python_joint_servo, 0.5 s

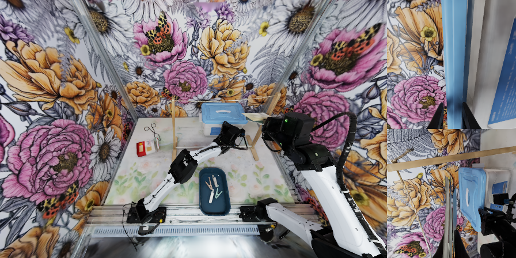R joints 12 61 79 -41 17 100, 321 -284 394, 93 -9 -36, -35 9 -93, 8. L joints -54 146 126 8 -48 80, 493 -166 193, 98 -9 -15, -15 1 -99, 24. Camera -67 58 795, 65 -1 -76, -1 -100 0
right.servo_j([0.210, 1.059, 1.378, -0.710, 0.290, 1.739])
right.gripper.move(0.008)
left.servo_j([-0.944, 2.555, 2.194, 0.136, -0.845, 1.399])
left.gripper.move(0.024)

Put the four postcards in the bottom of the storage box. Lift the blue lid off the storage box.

right.gripper.move(0.000)
left.servo_j([-0.945, 2.550, 2.208, 0.125, -0.854, 1.391])
